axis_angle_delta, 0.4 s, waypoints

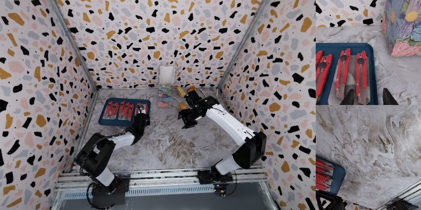R 275 -124 192, 12 35 -93, -94 -26 -22, 60. L 402 102 133, 91 -16 -38, -16 -99 3, 35. Camera -113 73 882, 61 -8 -79, -9 -100 3

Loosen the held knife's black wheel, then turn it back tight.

right gripper: 6.0
left position: -3.9 0.7 -0.6; rotation: 0.62 0.72 0.31 4.1; gripper: 3.4
